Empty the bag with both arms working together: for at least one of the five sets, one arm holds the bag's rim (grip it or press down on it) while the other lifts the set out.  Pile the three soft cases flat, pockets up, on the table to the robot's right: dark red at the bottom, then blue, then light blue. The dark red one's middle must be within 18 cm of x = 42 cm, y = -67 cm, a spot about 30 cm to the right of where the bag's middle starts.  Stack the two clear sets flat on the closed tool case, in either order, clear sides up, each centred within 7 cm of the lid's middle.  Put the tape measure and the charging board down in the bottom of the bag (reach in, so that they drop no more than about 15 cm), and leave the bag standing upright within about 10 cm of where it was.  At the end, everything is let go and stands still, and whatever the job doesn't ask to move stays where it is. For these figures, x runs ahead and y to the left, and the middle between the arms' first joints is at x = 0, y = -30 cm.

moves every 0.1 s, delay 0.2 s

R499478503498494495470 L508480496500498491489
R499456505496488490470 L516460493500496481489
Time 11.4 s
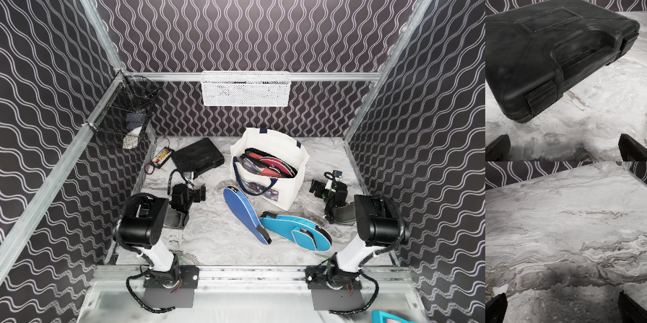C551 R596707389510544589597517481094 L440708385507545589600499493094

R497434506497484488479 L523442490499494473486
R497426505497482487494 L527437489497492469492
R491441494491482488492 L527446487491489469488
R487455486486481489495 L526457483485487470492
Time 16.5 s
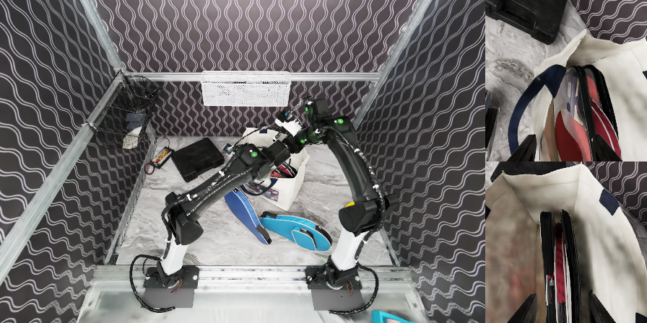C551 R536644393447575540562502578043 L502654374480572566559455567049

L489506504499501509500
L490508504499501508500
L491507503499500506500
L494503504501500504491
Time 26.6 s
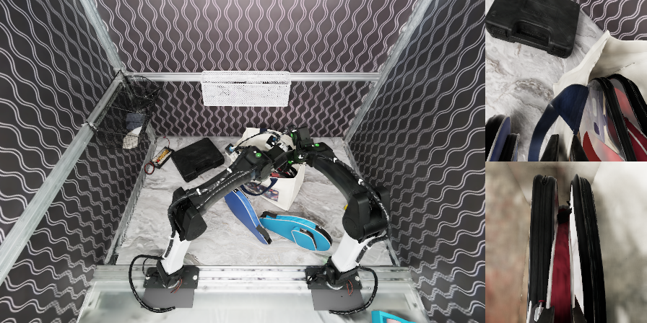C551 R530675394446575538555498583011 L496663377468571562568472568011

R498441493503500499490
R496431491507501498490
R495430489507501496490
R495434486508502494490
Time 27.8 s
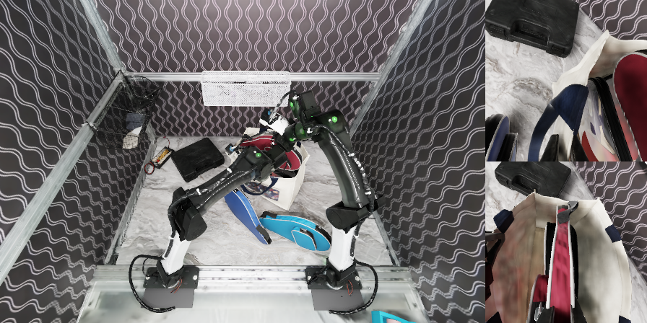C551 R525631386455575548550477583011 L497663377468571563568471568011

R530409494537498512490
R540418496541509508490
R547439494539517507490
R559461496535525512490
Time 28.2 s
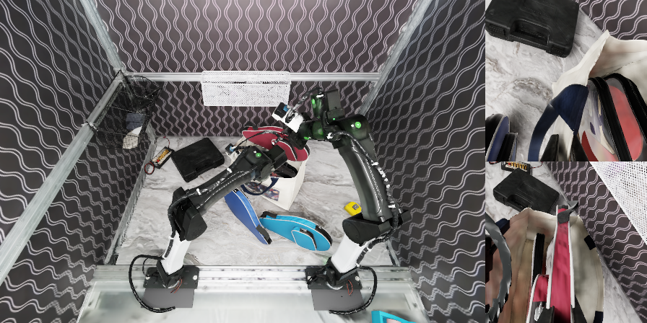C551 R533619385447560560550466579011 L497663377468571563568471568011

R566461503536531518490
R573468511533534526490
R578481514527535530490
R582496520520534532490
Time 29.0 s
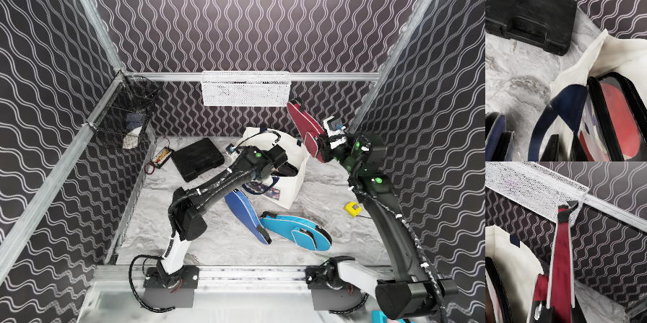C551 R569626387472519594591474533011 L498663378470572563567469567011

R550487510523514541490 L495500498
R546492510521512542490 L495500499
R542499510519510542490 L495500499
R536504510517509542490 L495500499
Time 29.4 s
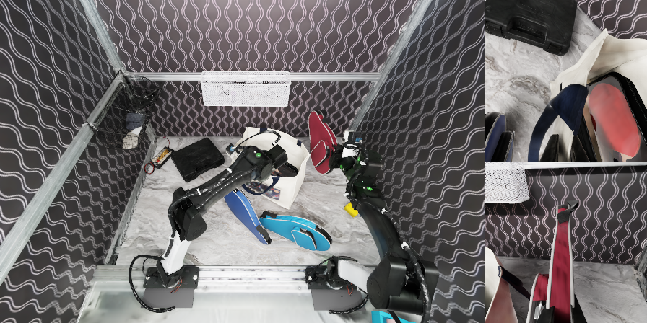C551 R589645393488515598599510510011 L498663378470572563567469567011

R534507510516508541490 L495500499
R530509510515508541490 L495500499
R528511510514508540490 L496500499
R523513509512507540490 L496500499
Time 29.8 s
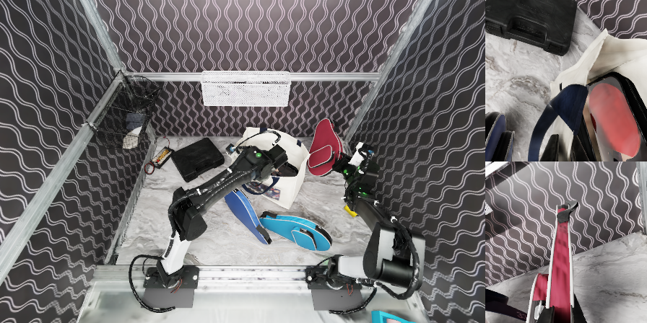C551 R601663398495514599587550497011 L498663378470572563567469567011

R520515509511507539490 L496500499
R517517508510507539490 L496500499
R515520508509508538490 L496500499
R512523507507508538490 L496500499
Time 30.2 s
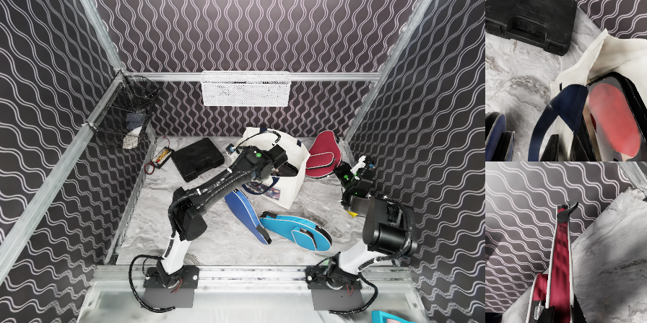C551 R608682401498519598559580486011 L498663378470572563567469567011

R511524506506508538490 L496500499
R509519505508507529490 L497500499
R508514505510506520490 L497500499
R506515503508505511490 L497500500
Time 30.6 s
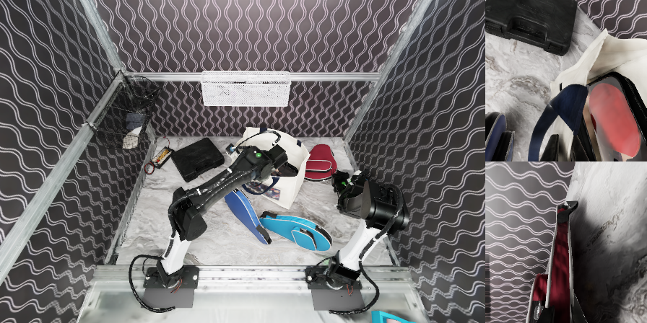C551 R610702403497525597523594476011 L498663378470572563567469567011

R505519502506504506490 L497500500
R505513500503504503490 L497500499
R505508499501504503490 L498500499
R505504498498504502490 L497500500
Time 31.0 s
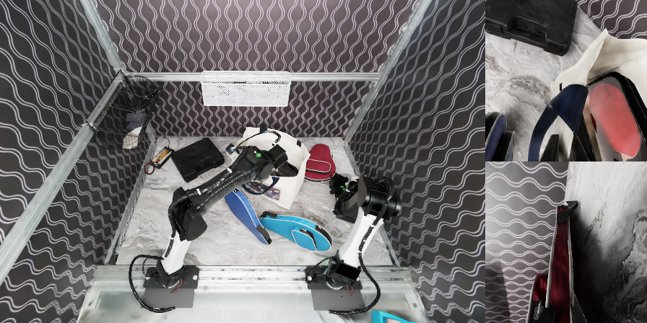C551 R611708404497517599511598484011 L498664378470572563567469567011

R505503498498504502490 L497500500
R506503498498504502490 L498500499
R506503498498503502490 L498500499
R505503498498503502490 L498500500
R504503498498503501490 L498500500
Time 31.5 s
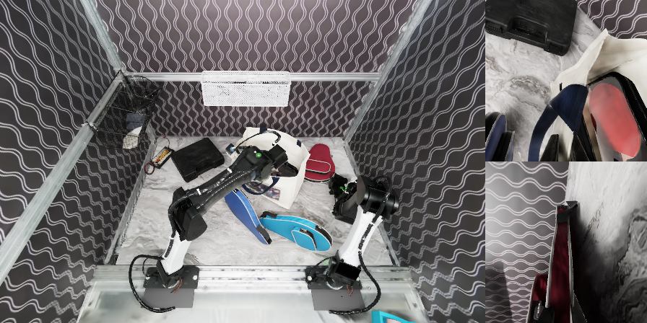C551 R610708404497515599510598485011 L498664378470572563567469567011

R504503498498503501490 L498500500
R503503498498502500490 L498500500
R504503498498502500490 L498500500
R503503498 L498500500
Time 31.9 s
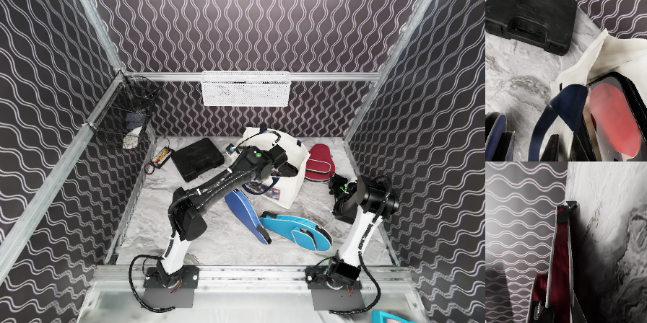C551 R611708404497515599509598485011 L498664378470572563567469567011

R503502498 L498500500
R503501498
R503501499
R503502499
R503502499
R503502499
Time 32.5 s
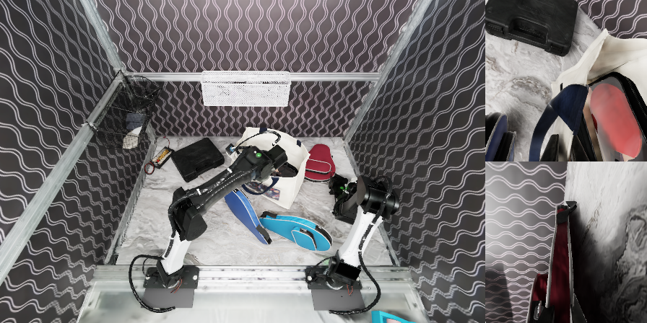C551 R611708404497516599509598484011 L497664378469572563568470567011

R502502499
R502501500
R502501500
R502501500
R502501500
R502501500
R502501500
R502501499496501496537
R502501499492501493537
R501497498491499490526
R496495498490496488500
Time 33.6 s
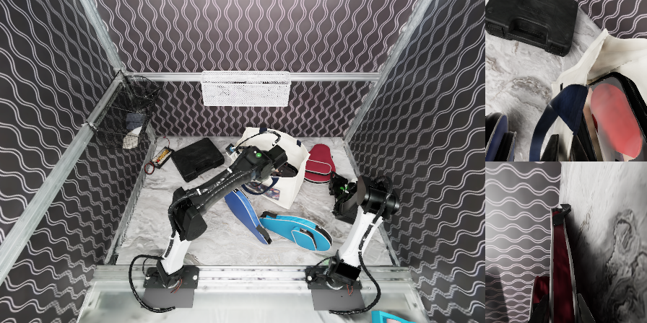C551 R612710403501520598509597480033 L497664377469572563568470567011

R499492494489494486500
R502489490487492483500
R511484481489492484500
R516479475491491486500
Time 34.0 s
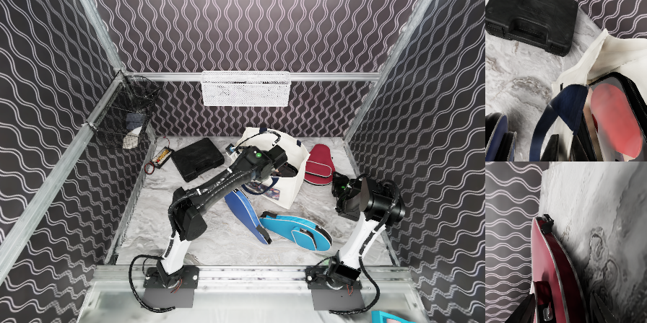C551 R616712400508536593519591463046 L497664377469572563568470567011

R500458483500484486500
R480436497508475485500
R459421510514467483500
R447413517517461482500
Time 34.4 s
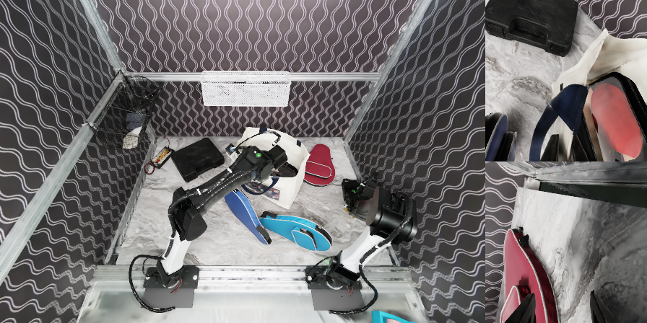C551 R626710389515551585530579447046 L497664377469572563568470567011

R442411519517458481506
R439408521518456480506
R436407519518456480506
R434410516517455481500
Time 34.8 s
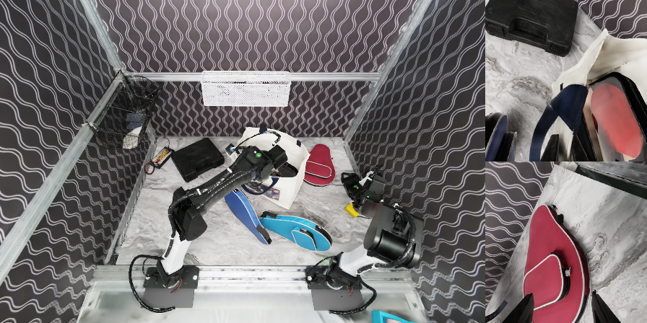C551 R617693388500548588554574460051 L497664377469572563568470567011

R431414513515455482500
R429416511515455483500
R425419508514455483500
R423422505514455484500
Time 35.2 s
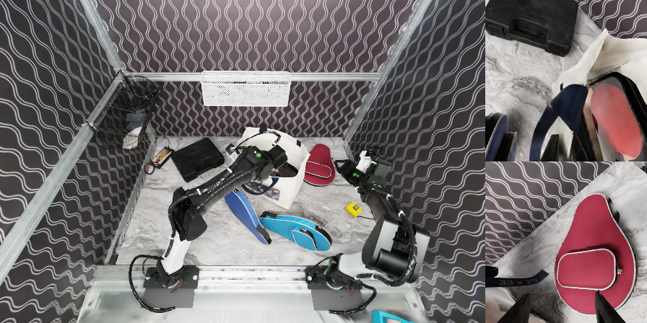C551 R603674392478547586576563485055 L497664377469572563568470567011

R420428503513455485506
R418438501512455486506
R416451499509455486500
R414458496509455487500
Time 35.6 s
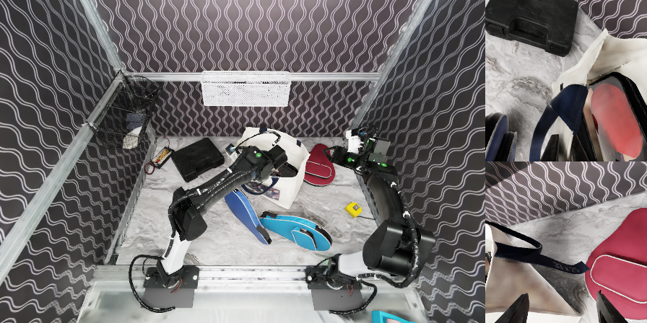C551 R585656394458550576587547516059 L497664377469571563568470567011

R413465494509455487500
R414471492509456488500
R416482491508458488500
R418491491507460488500
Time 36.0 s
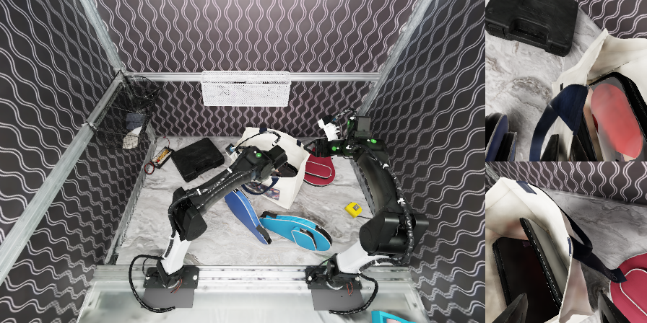C551 R562648394442561554581532550060 L497664377469571563568470567011

R422504492504464488500
R426513493502468489500
R448507496503478495500
R467496500505486502500
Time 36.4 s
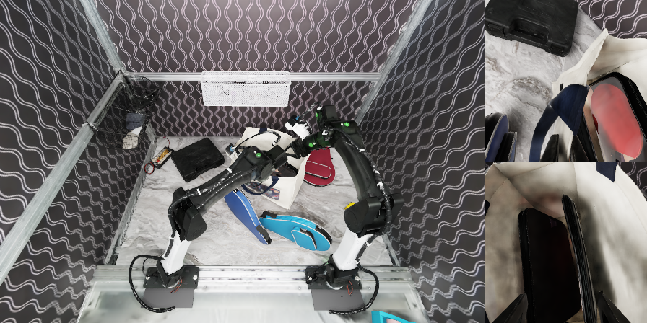C551 R540652391440575529562520576060 L497664377469571563568470567011

R480483503507492507500
R482475508510495510500
R479473510510495512500
R478473510510495512500
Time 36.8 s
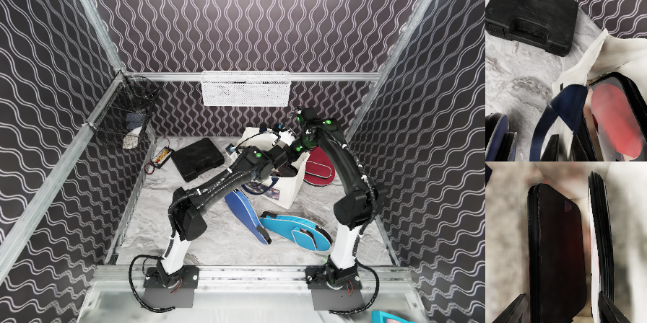C551 R534659387446582518554518582060 L497664377469571563568470567011

R479474510510496512500
R481479509508496511500
R483485506505496510500
R487488503503497508500
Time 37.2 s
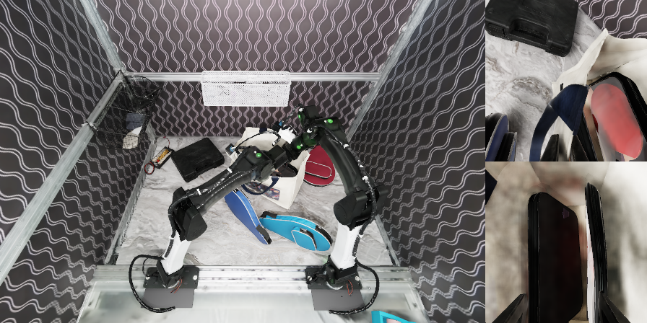C551 R533656389444580521553515583060 L497664377469571563568470567011

R490492501502498505500
R494496500501499503500
R497499499
hold
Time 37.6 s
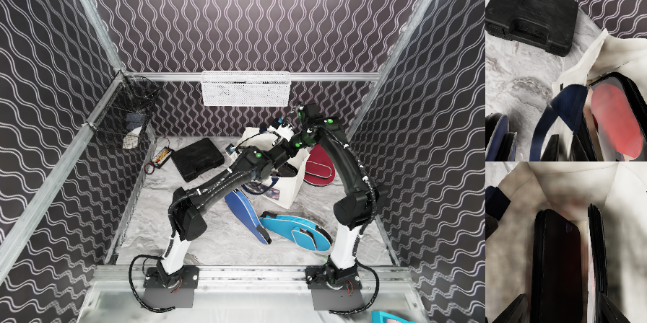C551 R530653390438575523550515585060 L497664377469571563568470567011

R502502499
R502502499
R502502498
R502502498
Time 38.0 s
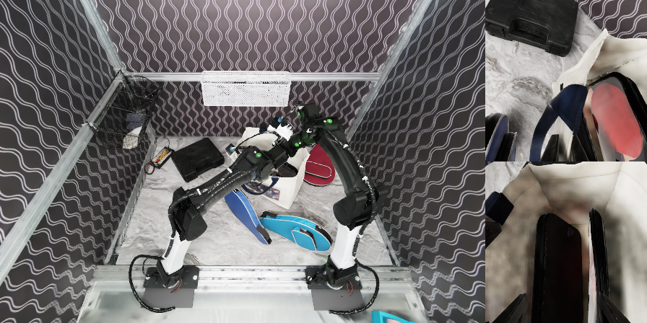C551 R529652390436574523549516586060 L497664377469571563568471567011

R502502498
R502501499
R502500499
R502499499
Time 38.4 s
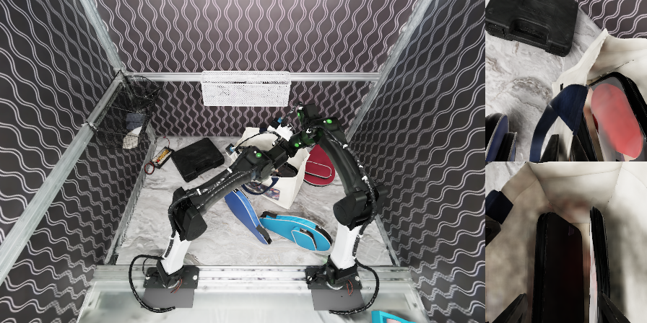C551 R529653390437574522549516585060 L497664377469571563568471567011

hold
R502499500
R502499499
R493511496496498500500
R485524493493496500500
R483526493492495500500
R477532492490494501500
R474535494490493502500
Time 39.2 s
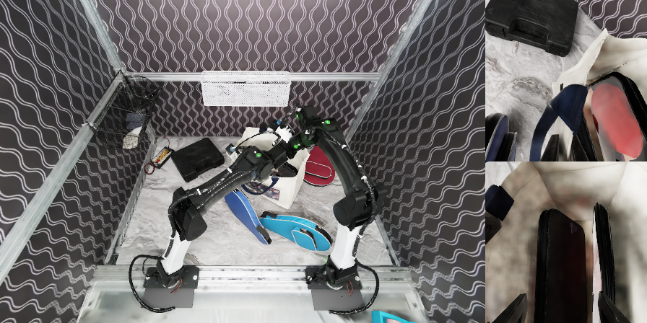C551 R528655388437575519548519586060 L497664377469571563568471567011

R477536496489494501500
R475543496487494501500
R474545496487494502500
R478537496489495502500
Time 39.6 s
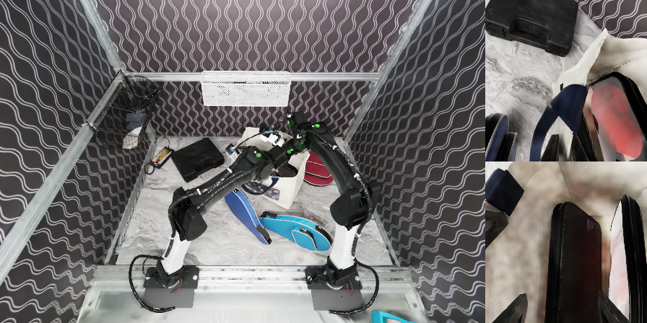C551 R522662385437577510544525587060 L497664377469571563568471567011

R480537497490495502500
R482537498491495502500
R483539498491496501500
R484542498491496501500
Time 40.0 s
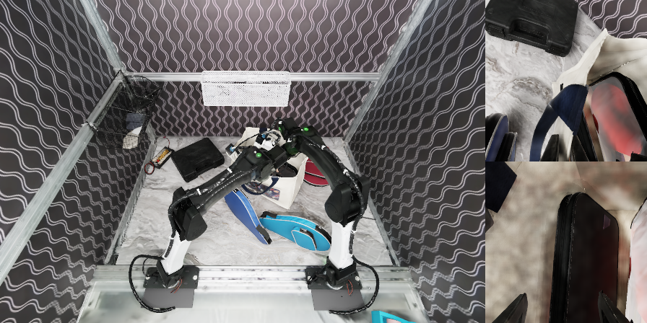C551 R517671383436577501540532586060 L497664377469571563568471567011

R486539500493497501500
R489535501495498502500
R491531503497498502500
R492530504497498502500
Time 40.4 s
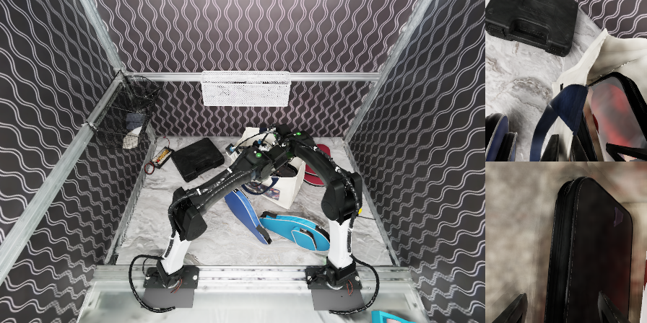C551 R515680382437578495538536585060 L497664377469571563568471567011

R493528505497498502500
R494529504497498502500
R500521508502501499500
R505512512508503496500
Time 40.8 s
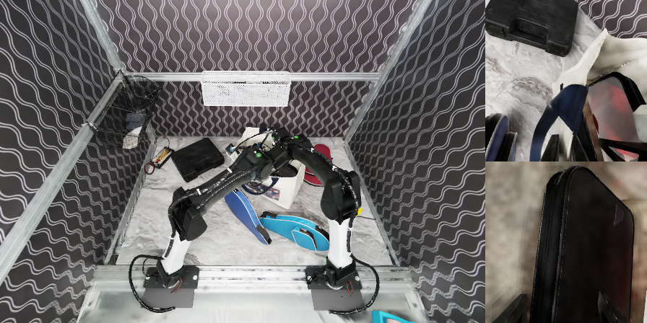C551 R514685383437577495538537585060 L497664377469571563568471567011

R510503517514504493490
R513492521519506491490
R516487525523506490485
R516488525523506489490
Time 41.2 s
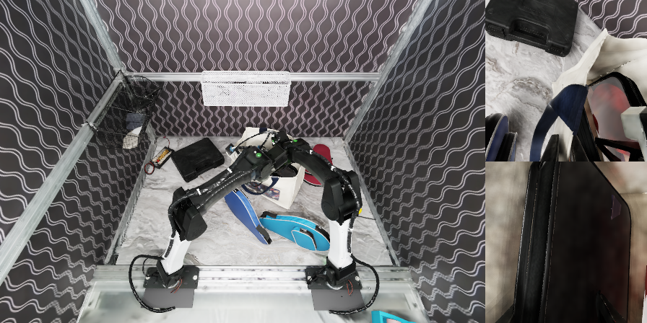C551 R515688384439579500541531586054 L497664377469571563568471567011

R515491524520505490487
R513494523518504490492
R510497521514503492493
R509498519511502494500
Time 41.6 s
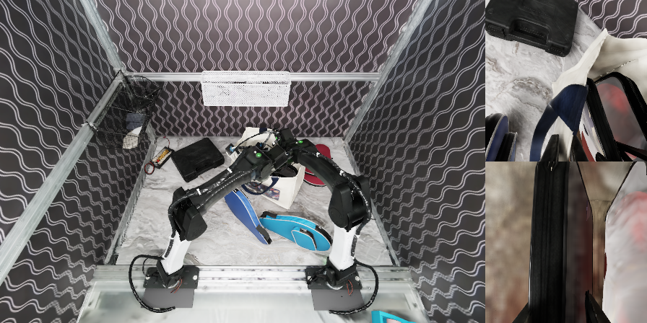C551 R520684390447583519547510587036 L497664377469571563568471567011

R505499514508501496500
R503499510506500497500
R502488507504500499500
R501477505502499500500
